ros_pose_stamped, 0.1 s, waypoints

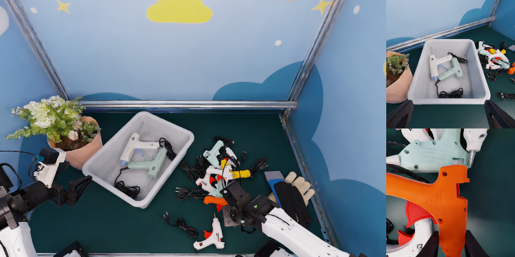R 160 -205 73, 32 9 -94, 13 -99 -5, 32. L 188 274 325, 79 -45 -42, -50 -87 0, 90. Camera -136 -52 895, 65 -1 -76, 0 -100 1
right_pose: {position: {x: 0.1596, y: -0.2052, z: 0.0725}, orientation: {x: -0.984, y: -0.060, z: -0.166, w: 0.035}}
right_gripper: {position: 0.0324}
left_pose: {position: {x: 0.1883, y: 0.2743, z: 0.3249}, orientation: {x: 0.814, y: -0.216, z: 0.520, w: 0.140}}
left_gripper: {position: 0.0904}

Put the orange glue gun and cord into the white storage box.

right_pose: {position: {x: 0.1557, y: -0.2051, z: 0.1368}, orientation: {x: -0.980, y: -0.113, z: -0.163, w: 0.035}}
right_gripper: {position: 0.0000}
left_pose: {position: {x: 0.1883, y: 0.2743, z: 0.3249}, orientation: {x: 0.814, y: -0.219, z: 0.520, w: 0.138}}
left_gripper: {position: 0.0916}
